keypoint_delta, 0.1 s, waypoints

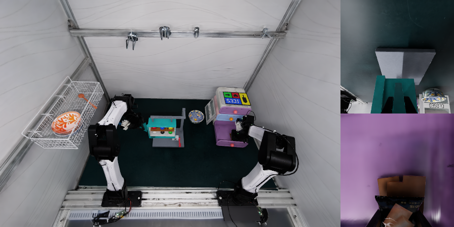R 462 834 489, 6 93 37, 99 -1 -15, 38. L -164 721 487, 42 91 -2, 0 2 100, 10. Camera 865, 1 76 64, 100 -1 0

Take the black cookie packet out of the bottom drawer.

R501466497504499502495500503 L500500500500499491501499511
